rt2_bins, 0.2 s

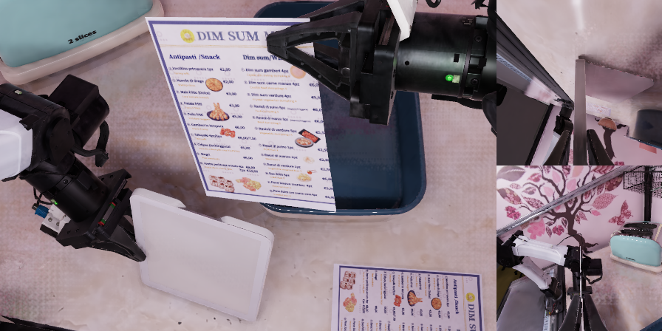R 266 -12 436, 8 97 -21, 92 -16 -37, 0. L 159 140 94, -32 -64 -70, 94 -15 -29, 14. Camera 8 -28 808, 37 7 -93, 18 -98 0

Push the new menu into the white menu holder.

0 124 128 129 128 126 129 255 127 128 128 128 128 128 255
